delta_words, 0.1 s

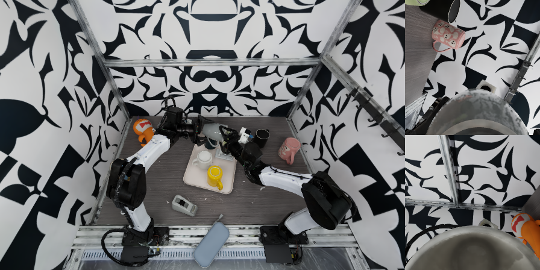R 89 615 506, -58 -6 82, 3 100 9, 80. L 40 616 521, 94 26 22, 15 -90 41, 90. Camera 885, 1 78 63, 100 -1 0

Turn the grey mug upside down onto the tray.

R tipaway 0 close 41 L right 5 up 3 tipaway 1 open 1
